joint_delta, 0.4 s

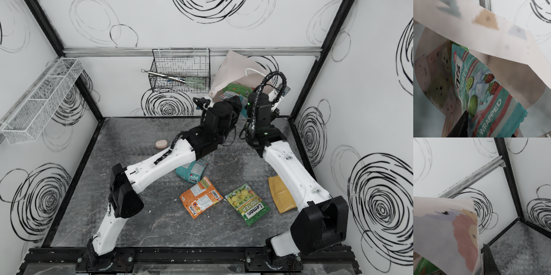R joints 16 84 79 -4 42 32, 452 -285 396, 90 -43 -12, -43 -79 -43, 3. L joints -57 127 129 -6 -33 -85, 436 -167 394, 92 -39 -6, 1 -14 99, 29. Camera -128 -61 879, 64 0 -77, -1 -100 0

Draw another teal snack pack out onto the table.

R498500504507510498498 L499503498503494502494
